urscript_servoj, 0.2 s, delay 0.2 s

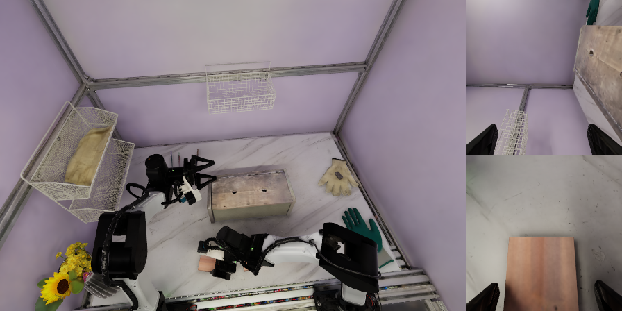R joints 64 108 57 -2 -9 -12, 162 118 37, 11 61 -78, 98 -17 0, 92. L joints -5 107 62 47 83 87, 391 107 254, 5 -100 0, -2 0 -100, 81. Camera -50 55 882, 63 -4 -78, -8 -100 -2
servoj([1.1224, 1.8771, 1.0009, -0.0326, -0.1556, -0.2073]) # right
rq_move(0) # right
servoj([-0.0815, 1.8591, 1.0765, 0.8178, 1.4399, 1.5150]) # left
rq_move(30) # left

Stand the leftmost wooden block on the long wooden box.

servoj([1.1318, 1.9084, 0.9700, 0.0320, -0.1457, -0.1910]) # right
rq_move(33) # left
